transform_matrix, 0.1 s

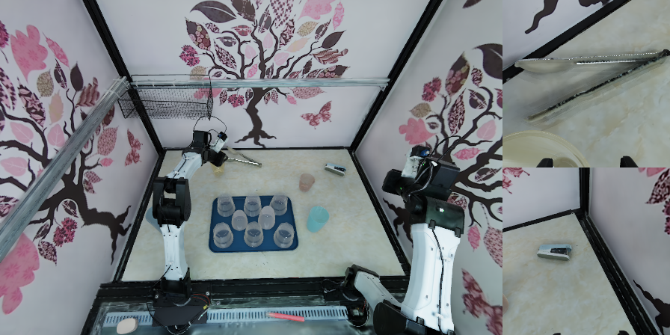R 259 -410 361, 80 -30 -51, -36 -93 -1, 30. L 568 185 142, 59 -46 -67, -64 -77 -3, 39. Camera -132 69 878, 64 -2 -76, -3 -100 1
right matrix: 0.475 -0.357 0.804 0.259 -0.189 -0.934 -0.303 -0.410 0.860 -0.008 -0.511 0.361; gripper: 0.030
left matrix: 0.498 -0.635 0.590 0.568 -0.443 -0.771 -0.456 0.185 0.745 -0.035 -0.666 0.142; gripper: 0.039

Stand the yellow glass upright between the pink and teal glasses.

right matrix: 0.474 -0.357 0.805 0.259 -0.189 -0.934 -0.303 -0.410 0.860 -0.008 -0.510 0.362
left matrix: 0.516 -0.622 0.589 0.567 -0.452 -0.782 -0.430 0.186 0.728 -0.045 -0.684 0.135; gripper: 0.040
